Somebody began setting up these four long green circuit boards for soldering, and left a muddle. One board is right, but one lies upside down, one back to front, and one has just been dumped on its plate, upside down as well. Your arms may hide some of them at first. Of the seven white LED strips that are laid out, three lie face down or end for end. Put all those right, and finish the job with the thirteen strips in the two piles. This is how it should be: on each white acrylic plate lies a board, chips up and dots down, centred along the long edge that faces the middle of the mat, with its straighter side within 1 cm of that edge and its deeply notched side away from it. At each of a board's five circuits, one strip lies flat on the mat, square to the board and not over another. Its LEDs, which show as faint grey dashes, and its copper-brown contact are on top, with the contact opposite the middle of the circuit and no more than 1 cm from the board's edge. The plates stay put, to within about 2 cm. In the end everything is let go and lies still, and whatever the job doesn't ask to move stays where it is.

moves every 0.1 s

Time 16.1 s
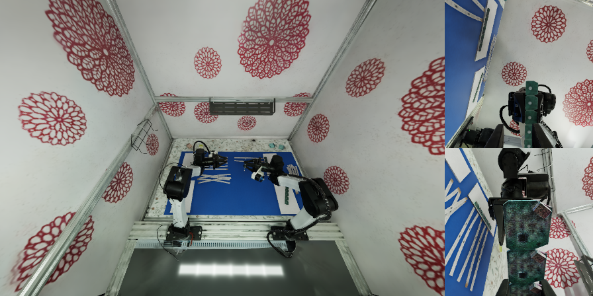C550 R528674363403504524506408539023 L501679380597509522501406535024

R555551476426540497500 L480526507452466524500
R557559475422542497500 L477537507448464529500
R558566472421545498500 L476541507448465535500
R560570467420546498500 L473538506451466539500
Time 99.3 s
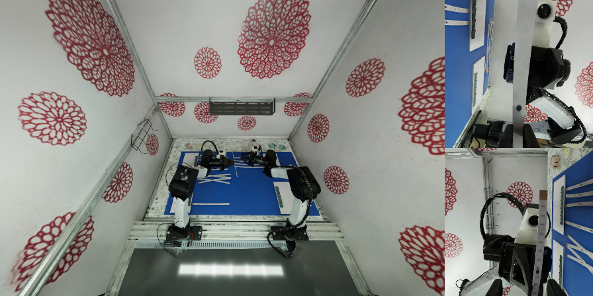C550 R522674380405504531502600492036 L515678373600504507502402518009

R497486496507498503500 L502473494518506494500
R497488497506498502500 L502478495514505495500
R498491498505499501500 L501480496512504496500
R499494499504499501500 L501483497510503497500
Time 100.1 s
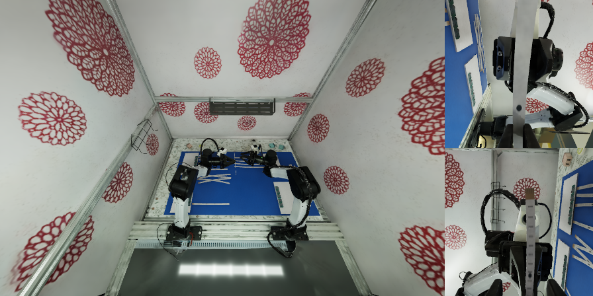C550 R522670379404500529499600499036 L515672372600498501498400504009

L500496500
L500496500
L500497500
L500497500
hold
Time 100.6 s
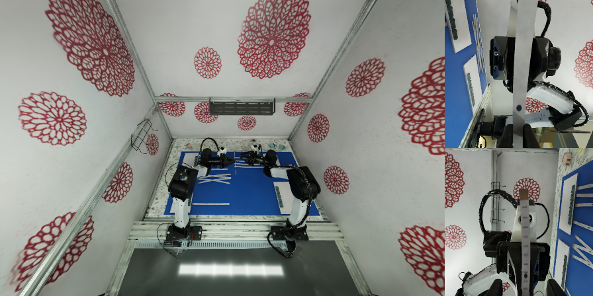C550 R522670379404500529499600499036 L515671371600498501498400502009

hold
L500502501
L500502501
L500502501
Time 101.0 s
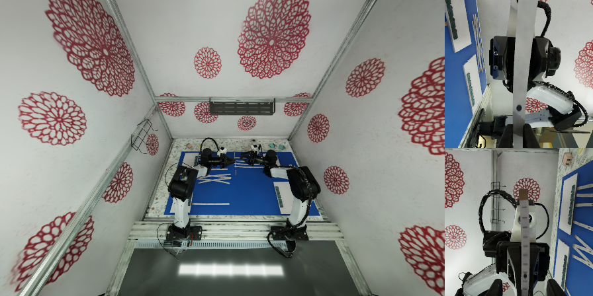C550 R522670379404500529499600499036 L515671371600498501498400503009

hold
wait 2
R496501498
R491501496
R482502492
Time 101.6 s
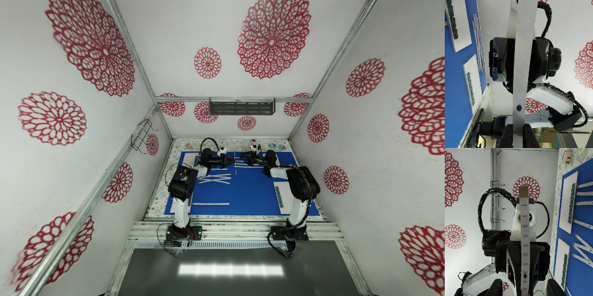C550 R520671378404500528499600498036 L515671371600498501498400503009

R476502490499501500500
R477502492
R481502496
R489502500499503500500
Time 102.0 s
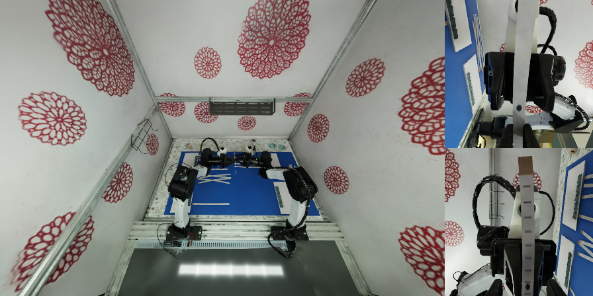C550 R512671375403500526499600498036 L515671371600498501498400503009

R494502503499503500500
R498501503
R499501503
R500499503
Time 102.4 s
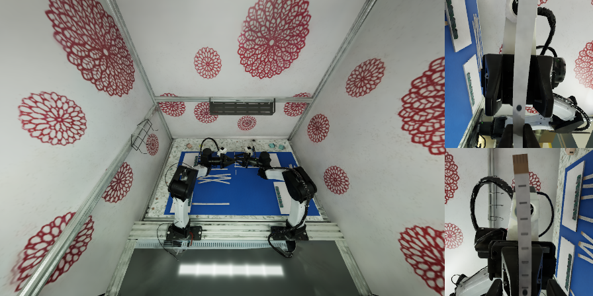C550 R511671375404500527499600497036 L515671371600498501498400503009

R500499502
R500499502
R500499502
hold
hold
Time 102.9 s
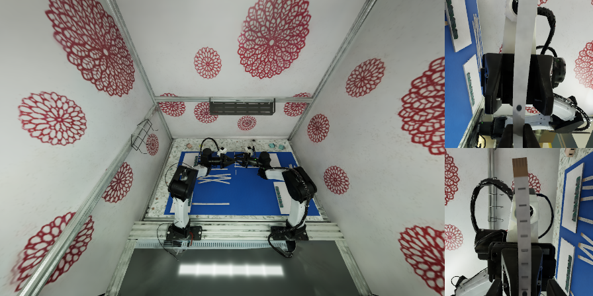C550 R511671376404500528499600497036 L515671371600498501498400503009

hold
R500499500500500500487
R500499500500500500487
R500499500500500500492
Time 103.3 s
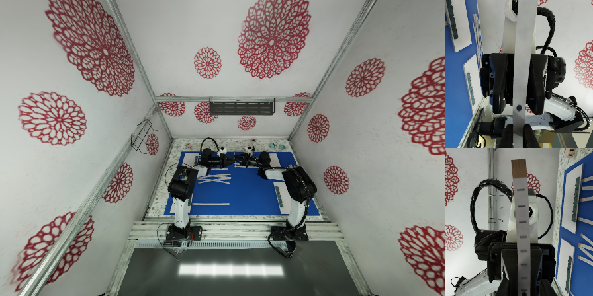C550 R511671376404500529499600497024 L515671371600498501498400503009

hold
hold
hold
R500498500500500500489
R500498500500500500489
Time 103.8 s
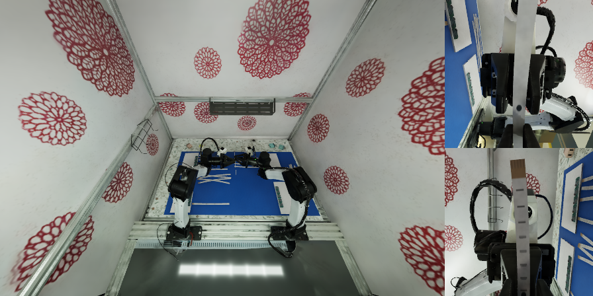C550 R511671376404501529500600497016 L515671371600498501498400503009

R500498500501500500488
R500498500501500500494
hold
hold
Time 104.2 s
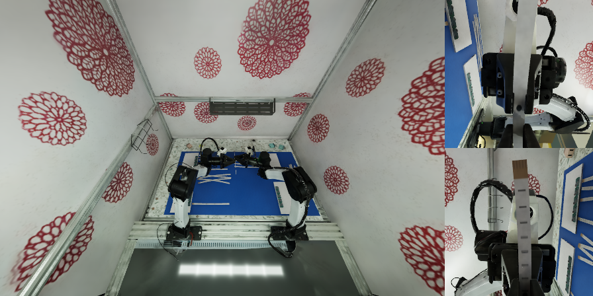C550 R511671376404500529500600497008 L515671371600498501498400503009

hold
hold
L500500500500500500515
L500500500500500500515
L500500500500500500510
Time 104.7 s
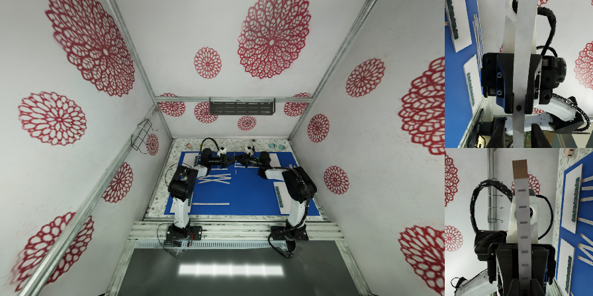C550 R511671376404501529500600497008 L515671371600498501498400503023

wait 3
R504499500 L493500501
R508499501 L485500502
R509500499501501499500 L471502502502497501500
R508501496502500498500 L458503501504495502500
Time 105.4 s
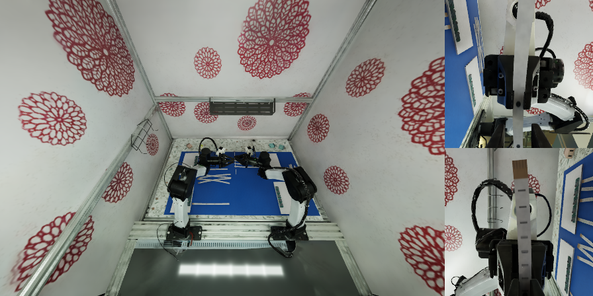C550 R511671376404501529500600497008 L513671373600498502498400502023

R506502492503500496500 L448508500512487508500
R505504489503499495500 L445509498519482514500
R497507483505499490500 L445511499526479524500
R489510479508498486500 L444518502528477532500
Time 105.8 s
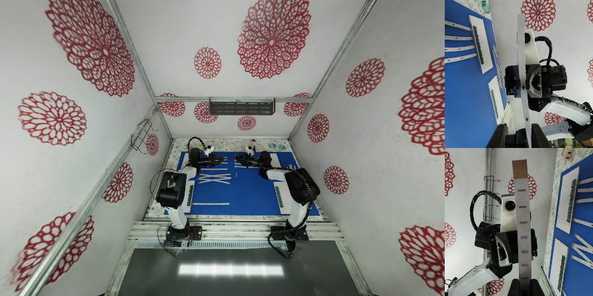C550 R511671374404503529504600502008 L496670374598505520508401486023

R484514475510498483500 L442528504526481542500
R479517473510498481500 L440538502522484550500
R472528467515495473500 L439542502518493558500
R466537461520492464500 L438537501515501562500
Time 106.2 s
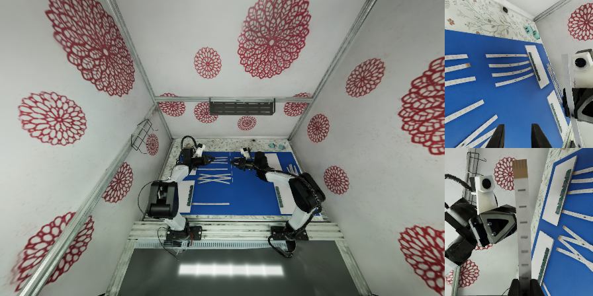C550 R501675363405519525524595518008 L479675378580539546557426463023

R460542457526485457500 L436533499510512565500
R459541457530479453500 L434535495504520567500
R463544458533472451500 L434542491494531567500
R468552457533467448500 L433549485485538566500
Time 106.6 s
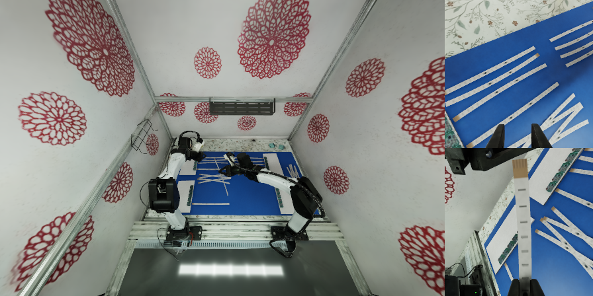C550 R485681350412544517547573550008 L465677385554569547581473447023

R473565458531462446500 L435547480478545560500
R479574457528458445500 L436541475473548555500
R485573459525455447500 L445531472471544543500
R490568462523453450500 L454524469471539534500
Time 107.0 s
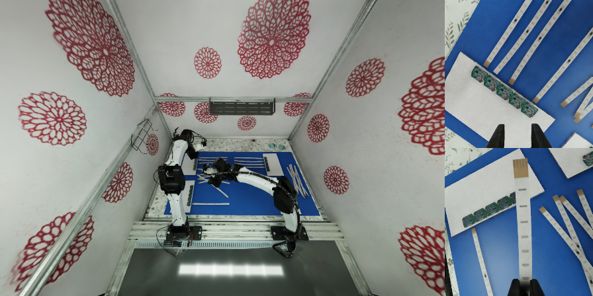C550 R469698335439579506537522591008 L447689389517597519555507417023

R497562468518459457500 L469517466475528522500
R504557473513465463500 L481512467480519514500
R513551483506478472500 L490508470484511507500
R515544491502487481500 L494506477488506504500
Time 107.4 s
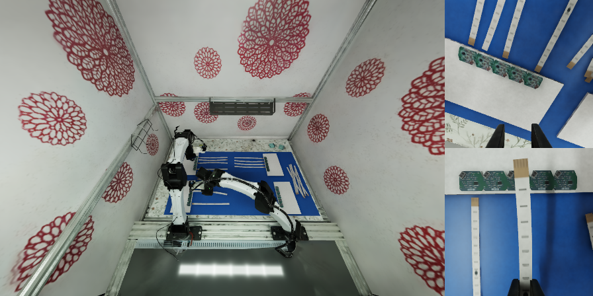C550 R465711327463593503505499600008 L441691385504600506537505407023

R516537498499495487500 L497506482490503502500
R510532501498499492500 L498507483491501501500
R505531500497501494500 L499507484491500500500
R502530500497501494500 L499506486492500500500
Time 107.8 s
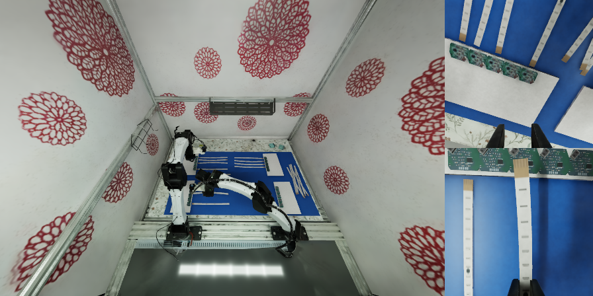C550 R467716327468595503502498600008 L441692382502600502535501406023

R501527500497501495500 L500505490494500500500
R500522500497501496500 L500502494
R503517499497501497500 L500499498
R503514499497502497500 L500498500
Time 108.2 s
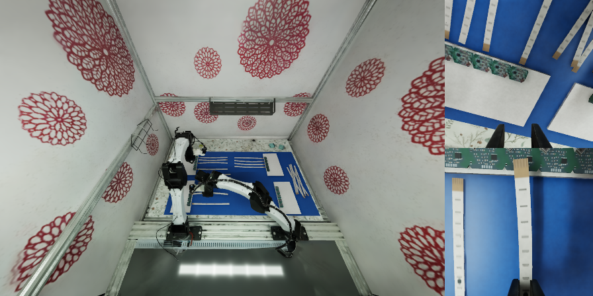C550 R466719328469595503502498600008 L441693380502600497535496406023

R504514498497502497500 L500498501
R504513498497502497500 L501498501
R504514499497502497500 L500498501
R504514499497502497500
R504513498497501497500
R503510498498501498500
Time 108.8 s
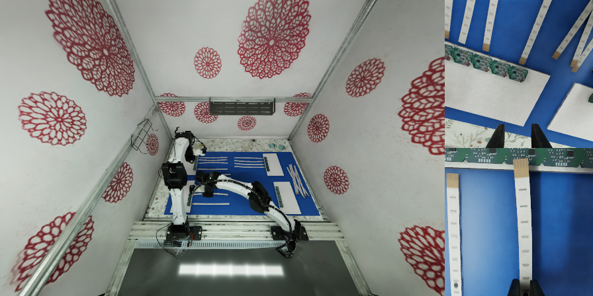C550 R467722328470596502502499600008 L441693380502600497535497406023

R502505498
R502501498
R502501498
R502501498
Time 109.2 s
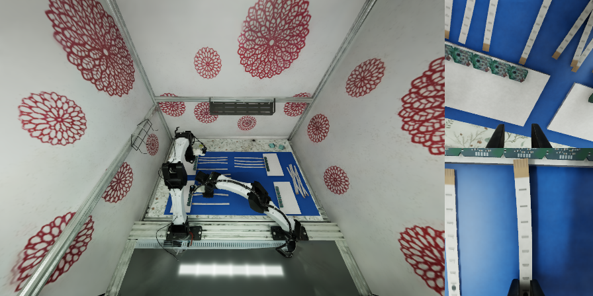C550 R468723328472596501503499600008 L441693380502600497535497406023

hold
R499497500
R498496500
R498495500
R498495500
R499496501
R499496500
R500496503
R502496506500501500500
R502496506
